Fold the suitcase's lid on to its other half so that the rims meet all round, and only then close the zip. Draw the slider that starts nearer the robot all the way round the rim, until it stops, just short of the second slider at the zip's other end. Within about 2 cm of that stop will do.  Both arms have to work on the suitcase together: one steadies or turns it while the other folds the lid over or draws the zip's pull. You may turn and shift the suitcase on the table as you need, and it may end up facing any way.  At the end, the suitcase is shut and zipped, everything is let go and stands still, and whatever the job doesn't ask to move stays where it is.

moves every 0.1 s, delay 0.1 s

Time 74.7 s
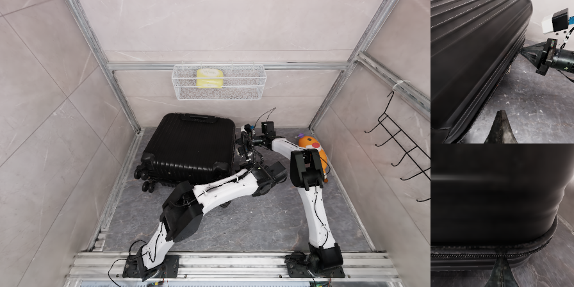C551 R524678398404525514515502599000 L525656347475556579593492536000

R499498499 L480507506499496513500
L480506505499497513500
L480506505499497513500
L479506504499497513500
L481506503499497512500
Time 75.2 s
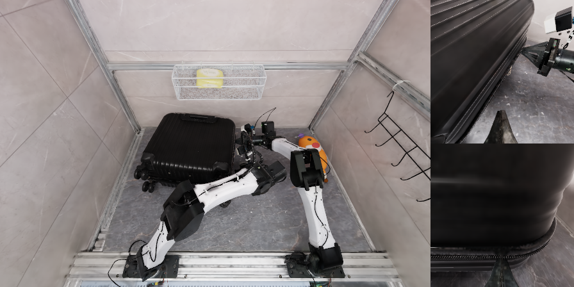C551 R524678398404525514515502599000 L524657348473555579593493537000

L485505500498498511500
R500497501 L489503497498499508500
R500496501 L493500497498500505500
R500496501 L496499497499500503500
R501496501 L498499498
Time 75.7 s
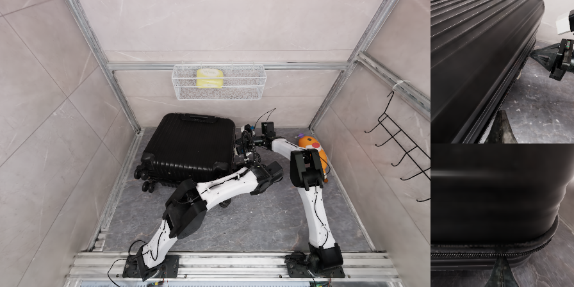C551 R524679398404525514515503599000 L520658349466553578592502539000

R501496501
R500496501
R500496501
R500497501 L502499500
hold
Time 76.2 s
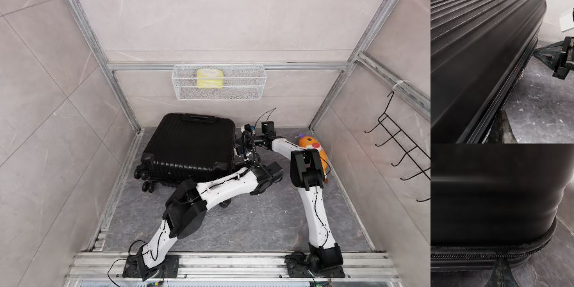C551 R524678398404525514515502599000 L520658348466553578592503539000

hold
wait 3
R503500499501499500520
R505500497501499500520
R507499494502499501515
R509498492
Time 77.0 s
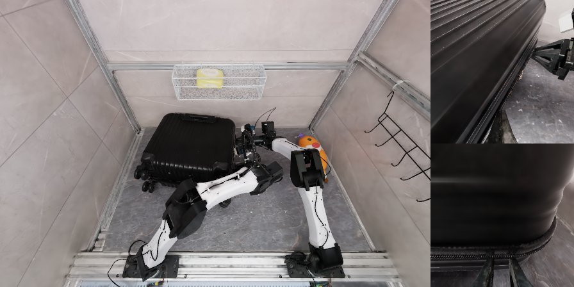C551 R525678398404526514515503599019 L520658348466553578592502539000

R508497486504500501510
R506495481506500501510
R503494473506499501506
R501492470507499501500
R498493471506499501500
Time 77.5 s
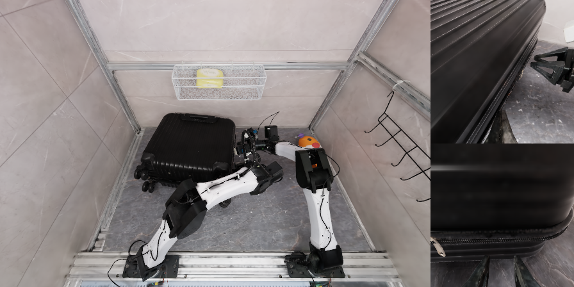C551 R527678389405526514516504599029 L520658348466553578592502539000

R497495474506500501500
R496498480505500501500
R494500483503500501500
R492501486
R493502488501499500500
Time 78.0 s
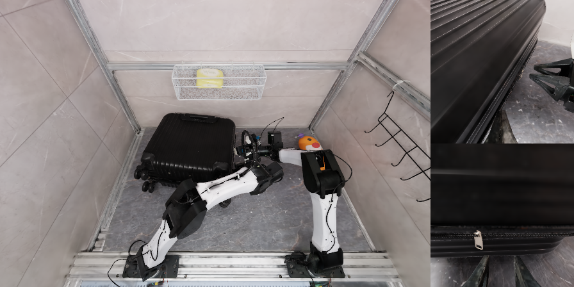C551 R528677379405525516517502599029 L520658348466553578592502539000

R494501490
R495501491
R495502490500499500500
R495504489
R494504491
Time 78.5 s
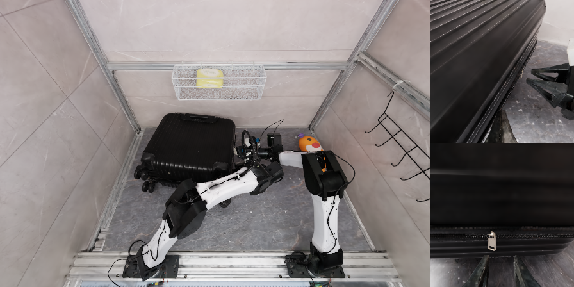C551 R527677376405526515516502599029 L520658348466553578592502539000

R495503494
R496502497
R497501498
R497501498
R497502498
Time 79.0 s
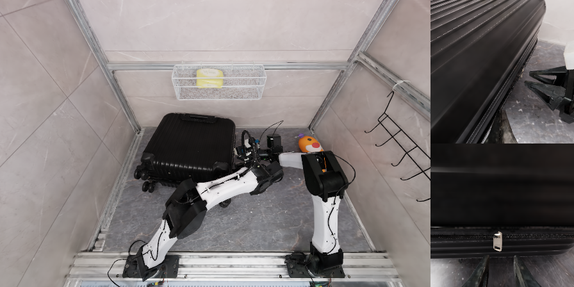C551 R527677374405526515516502599029 L520658348466553578592502539000

R497502498
R498502499
hold
hold
hold
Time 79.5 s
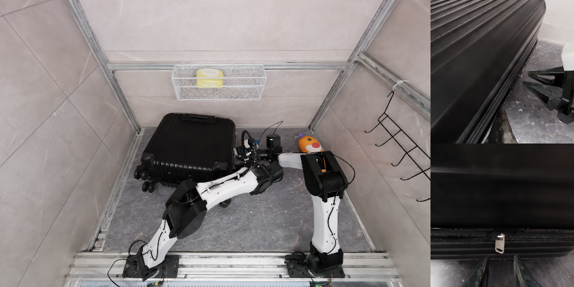C551 R526677374404525515515501599029 L520658348466553578592502539000

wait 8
R497501501
R494501501
R490500501
R488500502
R488500502
R491500504
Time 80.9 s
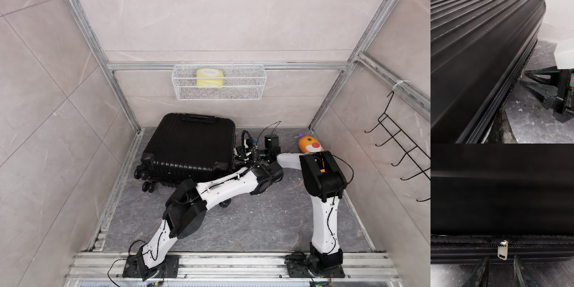C551 R523677373404526514515502599029 L520658348466553578592502539000

R491500504
R491501504
R492501503
R494501503501500501483
R497502503501500501483
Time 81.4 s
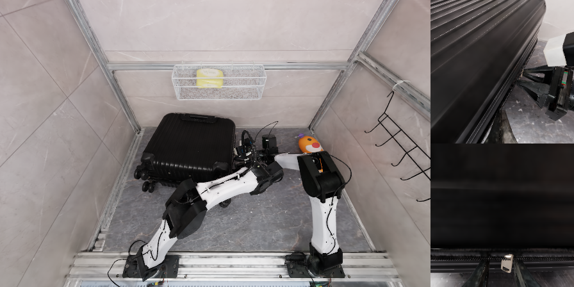C551 R520676373404526514515502599022 L520658348466553578592502539000

R498503503501500500490
R498503501
R498503501
R498503501
R498503501
R498503500
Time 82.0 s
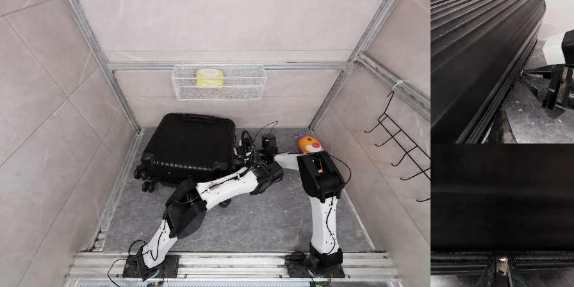C551 R520676374405526515516501599013 L520658348466553578592502539000

R498502499
hold
hold
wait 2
R501501504
R502501508499500500500
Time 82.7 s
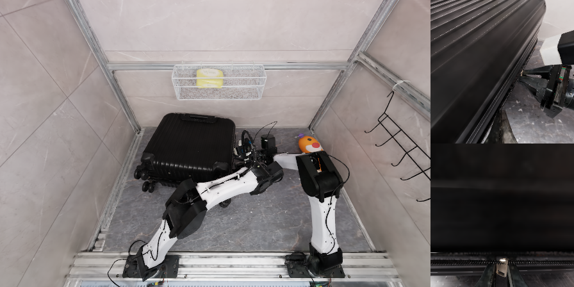C551 R519677374404526514515502599013 L520658348466553578592502539000

R504502517
R506502524499502498500
R508503532499503498500
R510503536499503497500
R510503537500503498500
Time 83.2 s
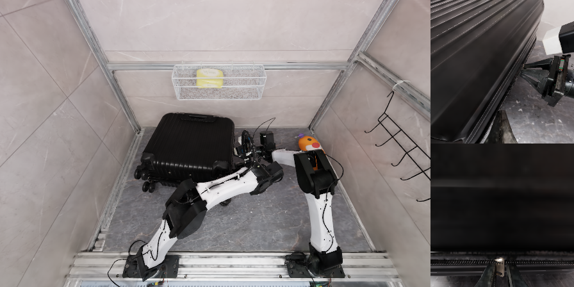C551 R519677380404525511512504599013 L520658348466553578592502539000

R511503535500504497500
R511504527499504497500
R510504524499504498500
R510504521499503498500
R510504520499503498500
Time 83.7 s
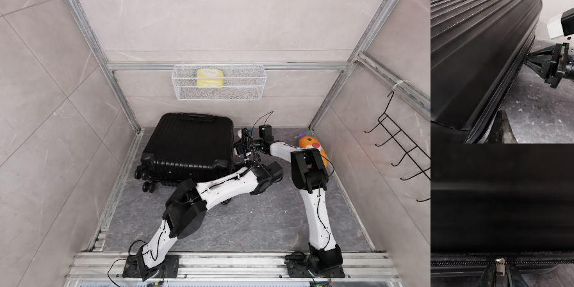C551 R520677391404524510511504599013 L520658348466553578592502539000

R509503518499503498500
R509504513499503498500
R508503512499503498500
R508503512500503499500
R508502514501503499500
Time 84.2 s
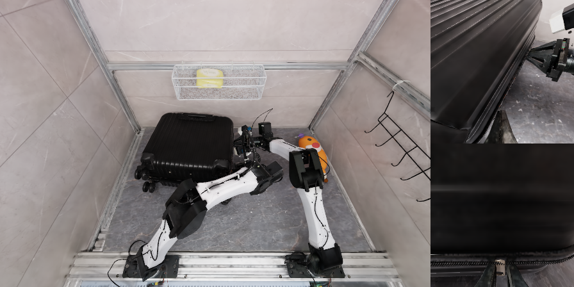C551 R520677395404525510511504599013 L520658348466553578592502539000

R508502513501503499500
R507501511501503499487
R507501509501503499487
R507501508500504499492
R507501507500504499492
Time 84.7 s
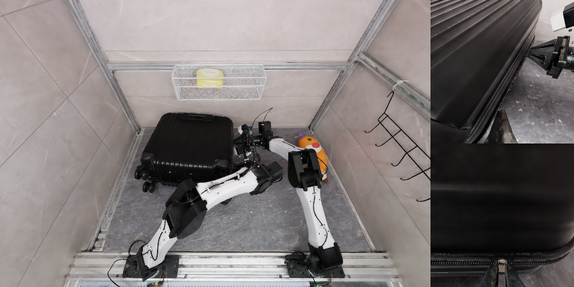C551 R520677397403524510511501599008 L520658348466553578592502539000

R507501507499504499492
R507501507499504499492
R507501507499504499492
R507501507499504499492
R506501506499504499493
R506501506499503499493
R506501505499503499493
R505501504499503499493
R505501504498503499493
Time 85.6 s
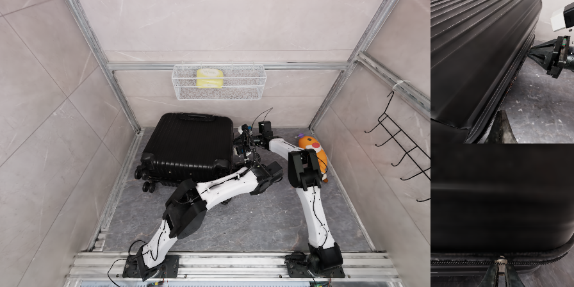C551 R520677397403524510511501599008 L520658348466553578592502539000

R505501504498502499493
R505501503
R505500503
R504501503
R504501503
R509501505499503499493 L489499509500499502500
R514502507499504499493 L479498518500498505500
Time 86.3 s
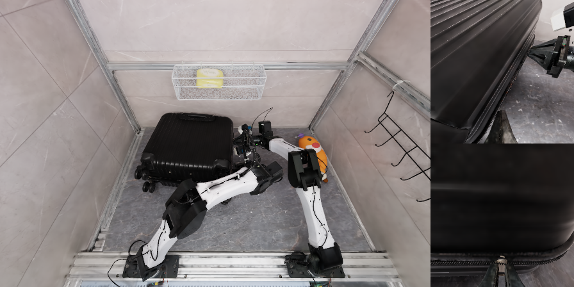C551 R520677397403524511511501599008 L520658348466553578592502539000

R521503508499507498493 L472497516500498508500
R528504509499511498493 L468496511501498510500
R528503505499513498493 L475494499501500508500
R528503500499514498493 L475490494502500507500
R528502496499515498493 L473490491501501507500
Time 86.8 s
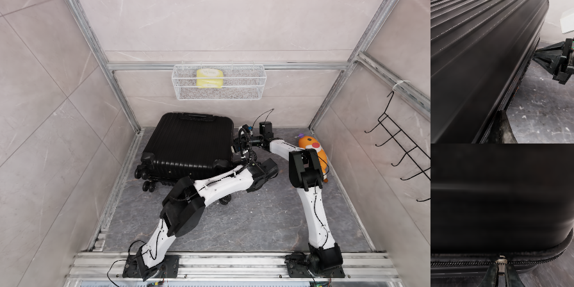C551 R521677396404524516516500599008 L517659351466553578592503538000

R527501493499515499493 L470490489501501507500
R526501489499517499493 L468489486501502508500
R525501487499518499493 L465489485502502508500
R523501482499519499493 L462489483502502509500
R520502479498520499493 L460489483502502509500
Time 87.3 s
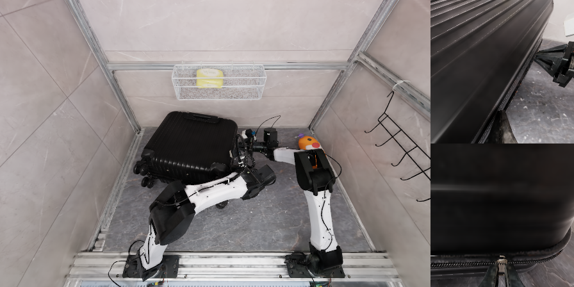C551 R526677389407524529530500595008 L515659344474553580595501530000

R517503474498521499493 L457489482503503509500
R514503471497521499493 L455489482503503509500
R511504468497521499493 L453489482504503509500
R508506466496521499493 L453489483504503509500
R506508464496521498493 L453490485504502509500
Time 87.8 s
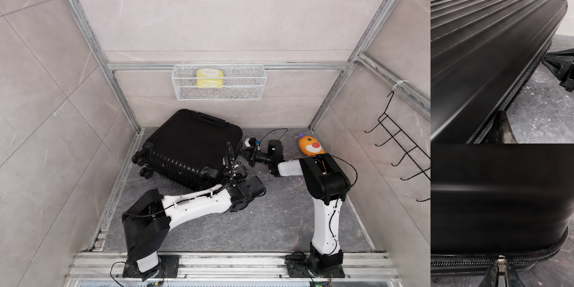C551 R528677378415525547548500588008 L508659336482554582598501521000

R504509462495521498493 L453490486504502508500
R503510461495521498493 L453491487505503508500
R502512459495521498493 L454491487505503507500
R500513458495521497493 L454491488505503507500
R500514457494520497493 L456492490505503506500
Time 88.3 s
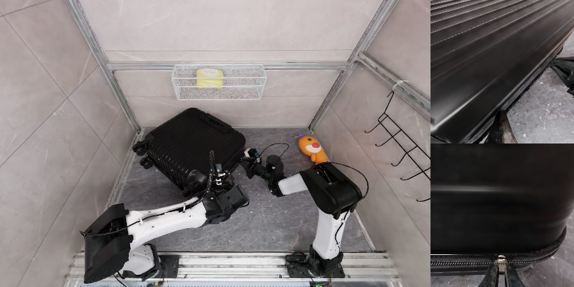C551 R528677364430526566569500573008 L496658327491554584600503510000

R498516457494520496493 L456493491505504506500
R498516456494520496493 L457494493504504505500
R497517456495520495493 L457495495504504505500
R496518455495519495493 L458496497504504504500
R495518455496519494493 L459496499504504504500
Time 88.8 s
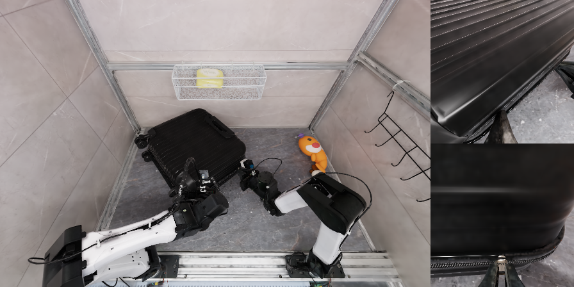C551 R524677352445527579582500557008 L486657321500554584600503498000

R494518454496518493493 L460497500503505503500
R494518455496518493493 L462497501503506503500
R492517454497516492493 L464497501504507503500
R489516454497515492493 L467496503504509503500
R486515454498514491493 L469496504505510502500
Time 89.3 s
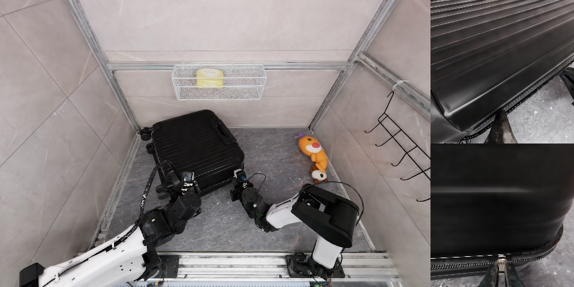C551 R517677340468527591594500534008 L472656318512555583599501485000

R482515455498513491493 L472494507506512501500
R479514456499512491493 L476492508507513501500
R477514456499510491493 L478488510509515501500
R476514456499509490493 L481486512510516501500
R474513455499508490493 L480485514512516502500
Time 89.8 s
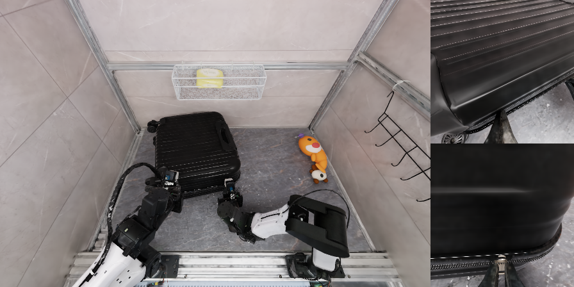C551 R508677330489527596599500511008 L459655319522555581597499475000

R472512455499508490493 L480483516513516503500
R472511455498506490493 L480484517513515503500
R473509456497505491493 L480484519513514504500
R475507457497504491493 L482485520512514504500
R475505458497503492493 L483483521512512504500
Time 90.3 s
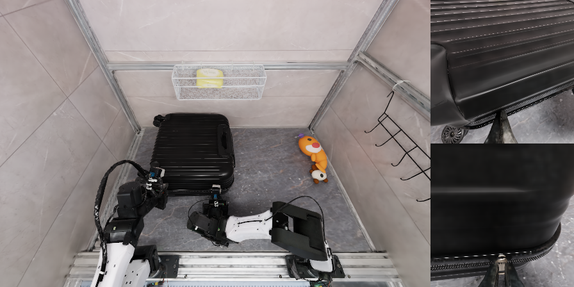C551 R497677324508526596600500491008 L447657323528554579595499467000

R476504459497502493493 L486481521512511504500
R476503459497501493493 L487481520512511504500
R477502460497499494493 L490481519512510504500
R477502461497498495493 L491480518512509504500
R478502461497497496493 L494480516512508504500
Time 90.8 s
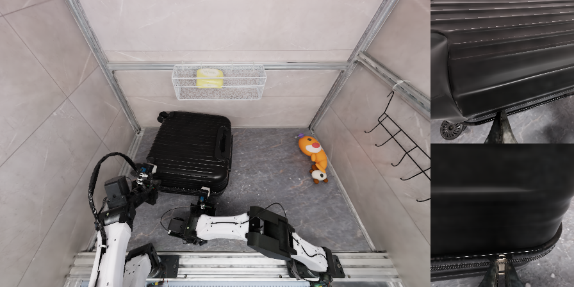C551 R489677323520526594598500479008 L439658327532556576593498463000

R476502461497496498493 L495481516512507503500
R477503466498494499493 L497484512510505502500
R478503470498494500493 L498487509508504501500
R485503474499492501493 L504490502506502501500
R489503478499491502493 L508492498505501501500
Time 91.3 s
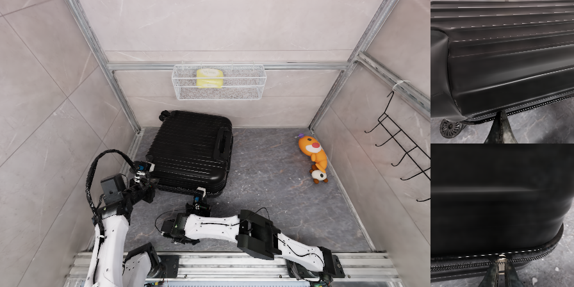C551 R486677322524525594597500475008 L438658328533556576592497461000

R490503478499491502493 L508493497504501501500
R492503480498492502493 L508495495504501500500
R493502481498493501493 L508500494
R496502482498494500493 L509502493501502499500
R497502483498494499493 L510503493
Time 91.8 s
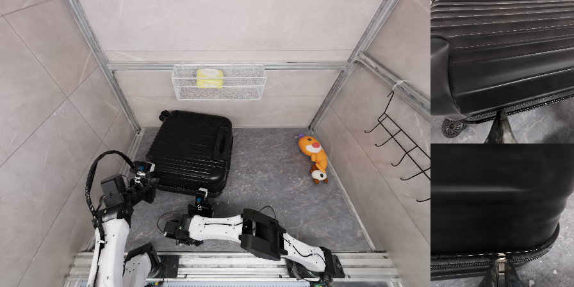C551 R488677322522524595598500478008 L439656327532555577592499462000

R498501484498495499493 L509503494
R500501485498495499493 L509504494
R501501486497495498493 L509504493
R500501485497495498493 L507504494
R498501484497495498493 L506503496
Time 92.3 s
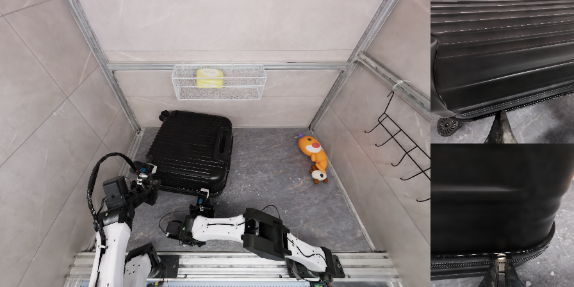C551 R490677322520523595598500479008 L441657325533555577592499461000

R497501484497496498493 L505503497
R497501484497496498493 L505503498
R497500484497496498493 L505502498
R497500484497496498493 L505502498
R499501487497496498493 L504500499
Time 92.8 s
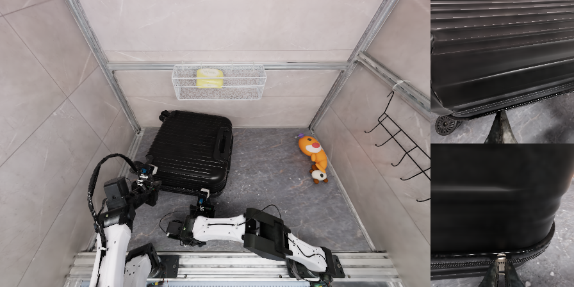C551 R490677322520523595598500479008 L441658325533555576592498461000

R498500487497497498493 L502498500
R497500488497497498493 L501497501
R496500488497497498493 L501497502
R496500488497497498493 L501498501
R496500488497497498493 L501498501
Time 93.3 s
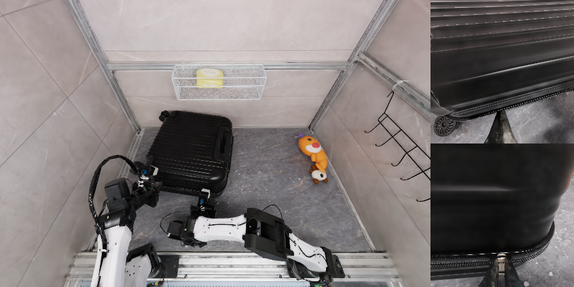C551 R491677322520523595598500479008 L442658325533555577592499461000

R496500488497497498493
R496500488497497498493
R496500488497497498493
R496500488497497498493
R496500489497497498493
R499499497497496498493 L500499505
R502499506498495498493 L500497509501500501500
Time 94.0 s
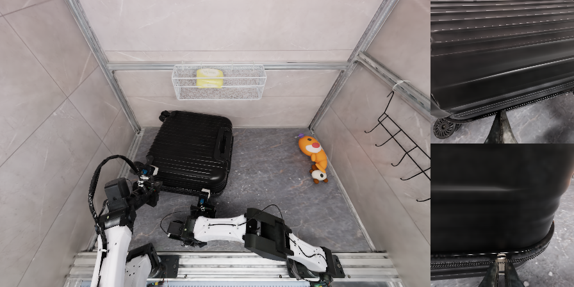C551 R491677322520523595598500479008 L442657325534554577592499460000

R501499505498495498493 L499497509
R497499505498496498493 L498497507
R493498502498497498493 L496496505
R494499502498498498493 L497496504
R494499502498498498514 L497497503
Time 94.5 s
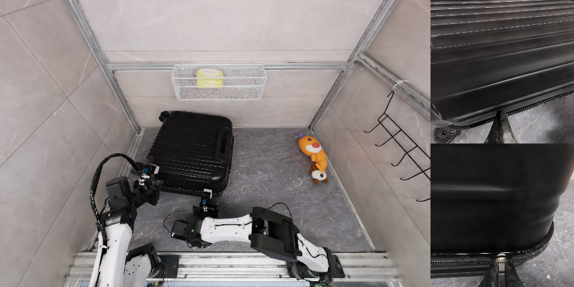C551 R492677322517523596599500483008 L443657326535553577591499459000

R494498502498498498506 L497497503
R494498502498498498500 L497497503
R498499501498499497500 L498496502
R499498501498499497500 L498495502
R499498501 L499495502
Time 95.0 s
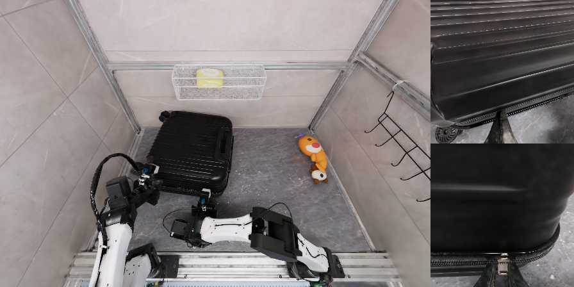C551 R491677322515523596599499484014 L442657327534553577592500460000

R499498501 L499497501
R499498501 L500498501
R499498501 L500498501
R502498499 L500498501
R504499497500500502500 L500498501
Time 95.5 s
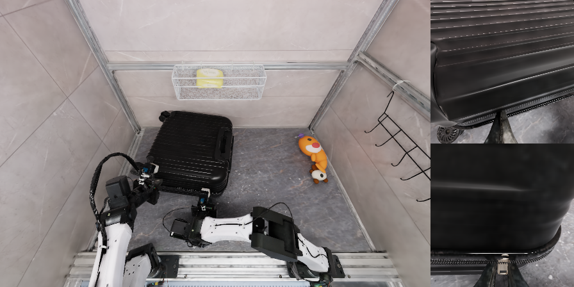C551 R491677322515525596599497485014 L442657327534553578592500460000

R506499497500499502500
R509499497501498501500
R508499498502496500500
R505498499502495499500
R503498499503494498500
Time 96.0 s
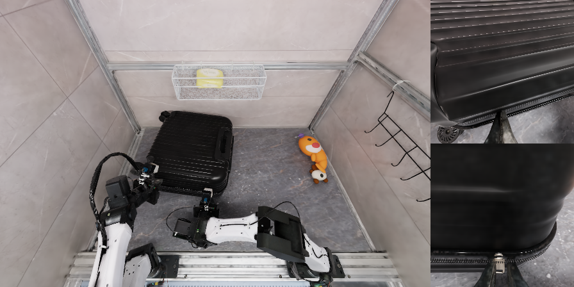C551 R492677321511527596599500488013 L442656327534553578592500460000

R502497500503494498500
R503496500503494499500
R503496500503494499500
R504496500503494499500
R504496501503494499500
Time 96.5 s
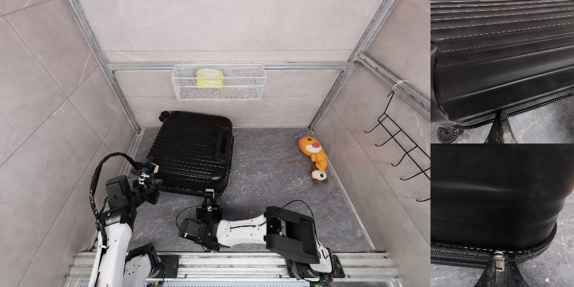C551 R493677321502527596600499498013 L442656327534553578592500460000

R505495501503493500500
R505495502503493500500
R505495502503492501500
R505495503503492501500
R506494503504491502500
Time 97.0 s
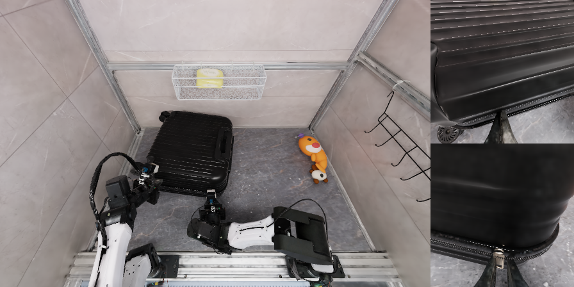C551 R494677320490527596599498511013 L442656327534553578592500460000

R507494503504490502500
R509494504504489502500
R510494504503488502500
R509494504503486502500
R508495504503485502500
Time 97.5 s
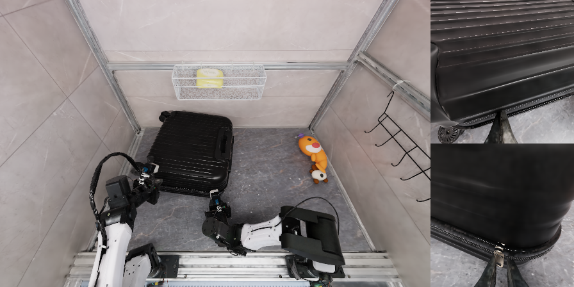C551 R496677320473527593596498528013 L442656327534553578592500460000

R507495504503484503500
R506495504502483503500
R506496504502483503500
R506496504502483503500
R506496504502483503500
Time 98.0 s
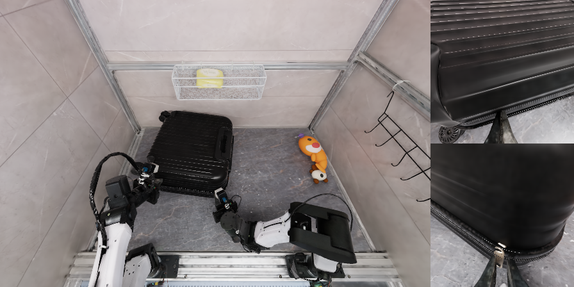C551 R499677320453527584587498549013 L442656327534553578592501460000

R506496504502483503500
R506495503502482503500
R505495502502482503500 L500502499
R506495503502482503500 L500502499
R505494503503482503500 L500502499
